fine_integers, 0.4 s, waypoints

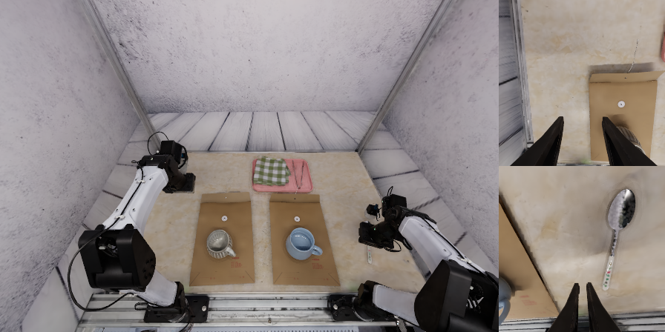R 203 -368 66, 13 5 -99, -27 -96 -9, 9. L 368 314 185, 34 2 -94, 0 -100 -2, 50. Camera -61 60 802, 66 0 -75, 0 -100 -1
20305,-36772,6648,-30358,4335,-1921,875,36805,31381,18458,-30752,-24,-5387,4970

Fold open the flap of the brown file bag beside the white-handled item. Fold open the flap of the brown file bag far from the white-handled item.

18958,-38553,5836,-30275,3899,-2668,784,36613,31075,17950,-30929,133,-5224,5038
